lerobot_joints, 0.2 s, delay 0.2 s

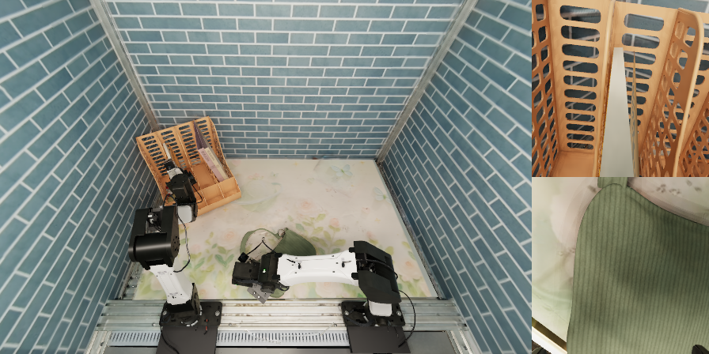R joints 82 110 81 -58 14 29, 94 50 71, 25 1 -97, 76 -61 19, 84. L joints 8 104 49 50 -22 -9, 487 429 197, 87 48 -8, 49 -86 13, 14. Camera -120 61 882, 64 -1 -77, 0 -100 1
{"right_j1.pos": 82.1, "right_j2.pos": 110.4, "right_j3.pos": 80.8, "right_j4.pos": -57.9, "right_j5.pos": 14.4, "right_j6.pos": 29.0, "right_grip.pos": 90, "left_j1.pos": 7.7, "left_j2.pos": 104.3, "left_j3.pos": 48.8, "left_j4.pos": 50.3, "left_j5.pos": -21.7, "left_j6.pos": -9.2, "left_grip.pos": 15}

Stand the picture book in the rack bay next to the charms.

{"right_j1.pos": 82.1, "right_j2.pos": 110.4, "right_j3.pos": 80.8, "right_j4.pos": -57.9, "right_j5.pos": 14.4, "right_j6.pos": 29.0, "right_grip.pos": 91, "left_j1.pos": 7.7, "left_j2.pos": 106.6, "left_j3.pos": 47.7, "left_j4.pos": 57.0, "left_j5.pos": -21.7, "left_j6.pos": -8.9, "left_grip.pos": 0}
